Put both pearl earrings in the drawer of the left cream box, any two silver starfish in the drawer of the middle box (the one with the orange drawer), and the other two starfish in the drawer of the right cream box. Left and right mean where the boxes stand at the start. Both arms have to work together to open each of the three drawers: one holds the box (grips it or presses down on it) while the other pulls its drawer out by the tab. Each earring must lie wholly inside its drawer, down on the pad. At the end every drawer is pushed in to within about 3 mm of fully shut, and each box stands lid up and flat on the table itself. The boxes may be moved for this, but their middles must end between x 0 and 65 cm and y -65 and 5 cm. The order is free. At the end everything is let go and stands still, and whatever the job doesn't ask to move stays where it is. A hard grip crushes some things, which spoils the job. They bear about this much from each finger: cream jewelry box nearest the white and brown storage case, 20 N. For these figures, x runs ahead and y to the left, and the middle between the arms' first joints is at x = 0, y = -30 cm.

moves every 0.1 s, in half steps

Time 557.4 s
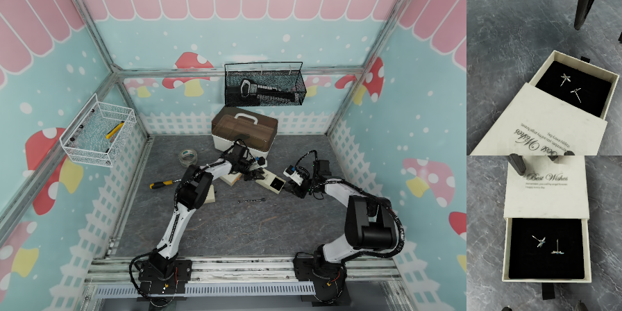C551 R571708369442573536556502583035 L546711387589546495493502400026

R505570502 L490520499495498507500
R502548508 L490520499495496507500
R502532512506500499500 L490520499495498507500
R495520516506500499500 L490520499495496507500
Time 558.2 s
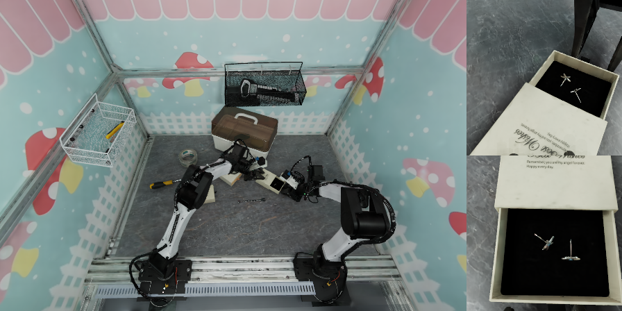C551 R568717370441572536554502584033 L546711387589546495493502400026

R450506549 L490522499495498507500
R448504555501506497500 L490520499495498507500
R449502552501506497500 L490520499495498507500
R459502546501506497500 L490520499495496507500
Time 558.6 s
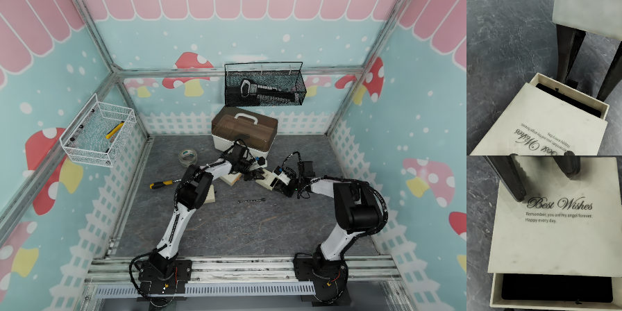C551 R559717376441573535554503584033 L546711387589546495493502400026

R469502538501506497500 L490520499495496507500
R483504530503506498500 L490520499495496507500
R489504525503504498500 L490520499495498507500
R494504522503504498500 L490520499495498507500
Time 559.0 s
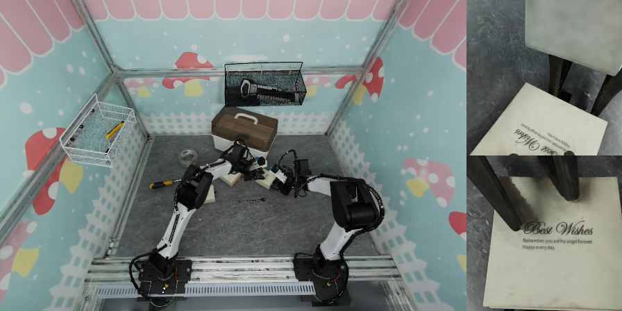C551 R557717377441573535555504584033 L546711387589546495493502400026

R496504521504504495500 L490520499495498507500
R514492508506502499500 L490490499495496507500
R529482498507502501500 L490466499495496507500
R533478493507502501500 L490458499495496507500
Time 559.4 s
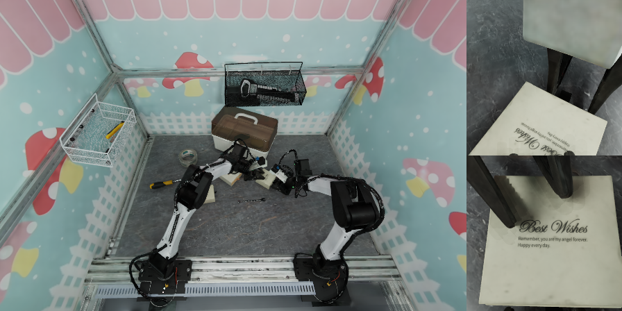C551 R558716378442573537556503583033 L545711387588548495494501400026

R530464488507500505500 L477452499497498506500
R520460482507498508500 L469446499
R511462480505496509500 L463440500
R509470479503496510500 L464436502
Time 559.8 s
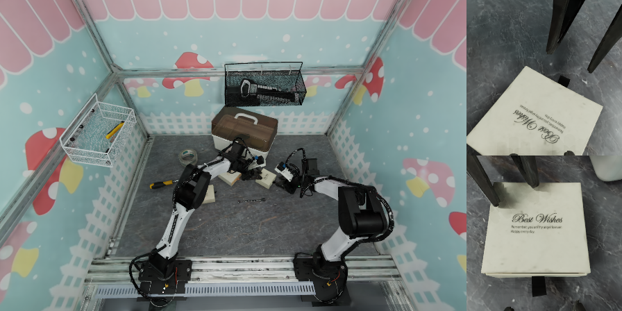C551 R562709377440569541557500582033 L541711387585553496496497400026

R507476480502496508500 L471434502505502493500
R505482481501498506500 L481432499506504490500
R505484481501498506500 L488426500509506488500
R505484484501498506500 L490422503513506486500
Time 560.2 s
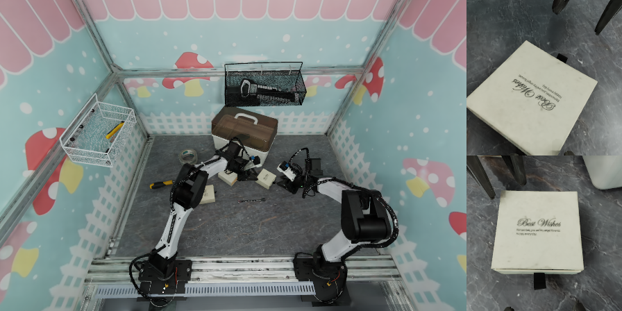C551 R563706376438566542556501583033 L536713386582557494499491400026

R507484484501498506500 L493412508515508482500
R506486485501498506500 L501398511520510479500
R504490486 L510394510521510477500
R502496487 L511394512519508478500
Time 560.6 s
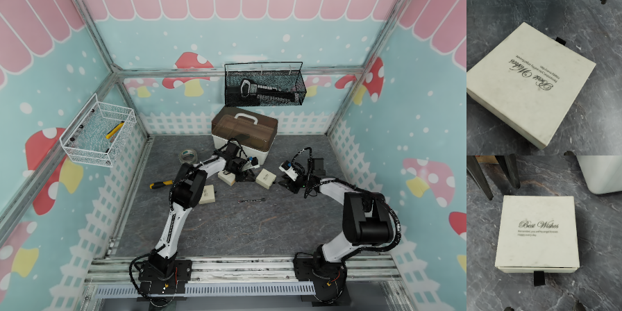C551 R564704376437565543556501583033 L533714385581559493499490401026

R500500488 L514394513521508477500
R501500490 L516394512521508477500
R501500490 L517394513521508477500
R501500493 L517394513521508477500
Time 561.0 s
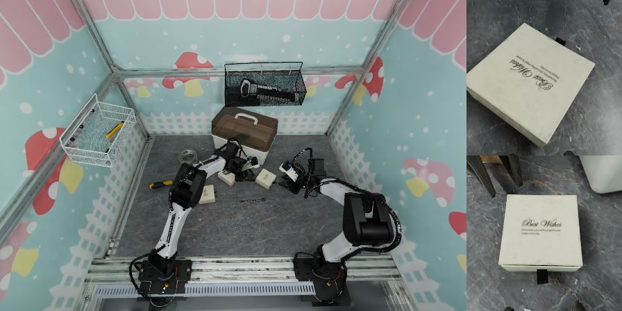C551 R564704375436564542556502583033 L533713385581558494499491400026

R500500496 L518398511519508478500
L518412508518508478500
L519438505512508481500
L513470502507506487500
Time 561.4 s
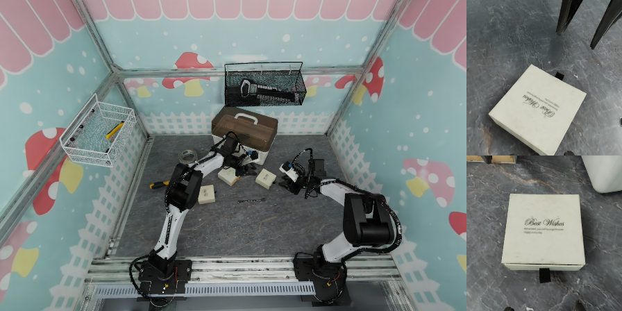C551 R564704374436564542556502583033 L535701387586552496496499400026

L507496501502504495500
L503508498
L500510500
L500510500
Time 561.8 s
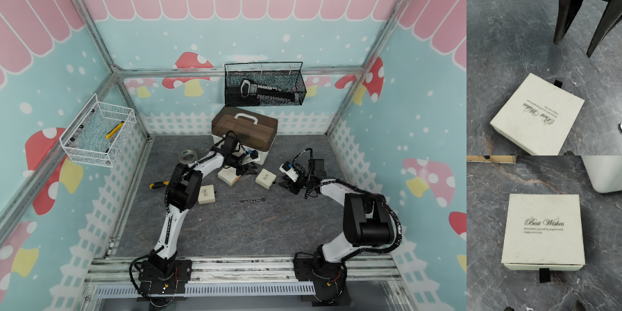C551 R564704374436564542556502583033 L535700387587550495495500400026

L500512500
L500512500
L500512500
L500510500
L500510500
L500510500
R476500502500500500507 L475512505497492502500
R449500504500502500507 L453514510497484502500
R424500508500504500505 L426516515497478502500
R413498513501506497500 L410500519501472502500
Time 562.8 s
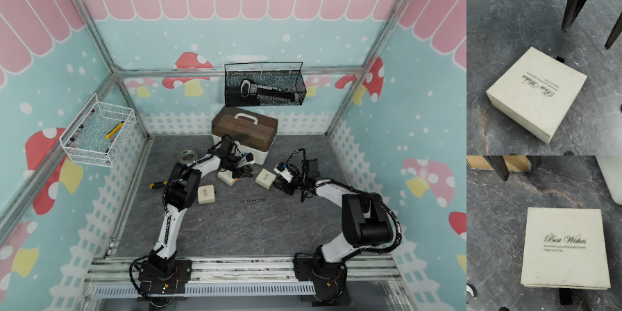C551 R555704373434564539553503585040 L528707387586551498500495400026

R425496522502510496500 L417472524507472501500
R428498527502514496500 L423460525511472499500
R425498531503516498500 L424464525511472499500
R427500534503516498500 L424478520507474501500
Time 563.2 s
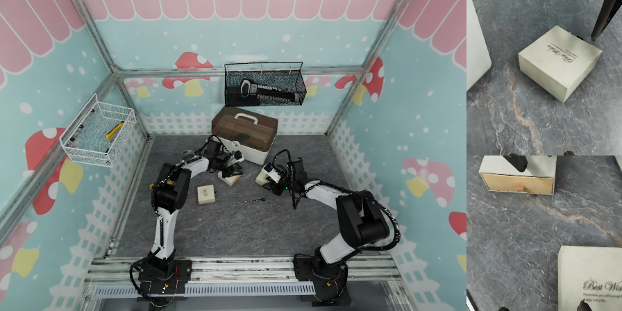C551 R542704372435565539553503585040 L515705390586550510513497401026

R423496539503516498500 L418486521505472502500
R423492543506516499500 L421486522505472502500
R425490542506514499500 L425484517505474502500
R447494537504514500500 L446480514505480502500
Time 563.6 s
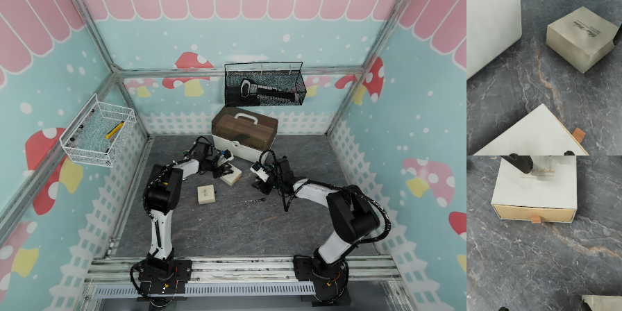C551 R530704374436566540555503584040 L503706393584551520525497403026

R458494535504514500500 L456480511505482502500
R462494531504514500500 L461482508505484502500
R457494529507510501500 L460484507503484501500
R458494528507508501500 L461484508504484502500
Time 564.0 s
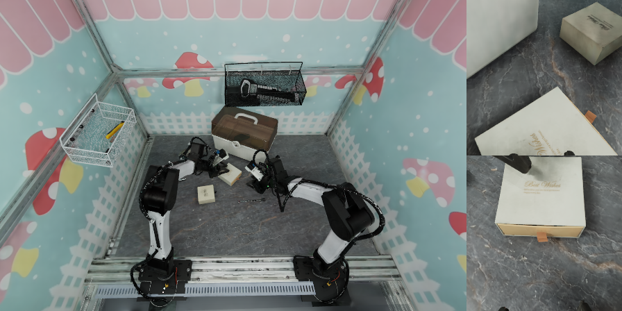C551 R525704375437566541557503582040 L498706394583550525531498405026

R466496529507508501500 L465482508504486502500
R470494528507508501500 L471482505504488502500
R469492527507508501500 L474482503504490502500
R469492527507508501500 L473484501503490501500
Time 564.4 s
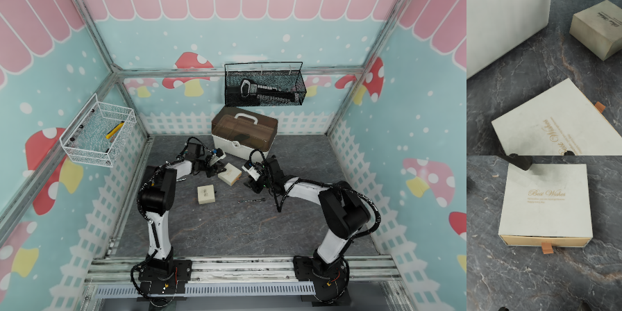C551 R522705375437566542558503581040 L494706395582550528534498406026

R469492527507508501500 L473486501503488501500
R474494526507508501500 L475486500503490501500
R479496523505506502500 L482484501504492502500
R485496522505506502500 L488480500504494502500
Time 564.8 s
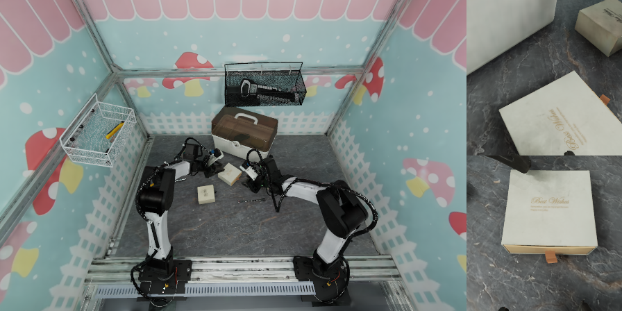C551 R520704376438566542559503581040 L492706396581550530536498407026

R487494521507506501500 L490480499504494502500
R487494521507506501500 L490480499504494502500
R487494521507504501500 L490482499504494502500
R488494519505504502500 L493486499
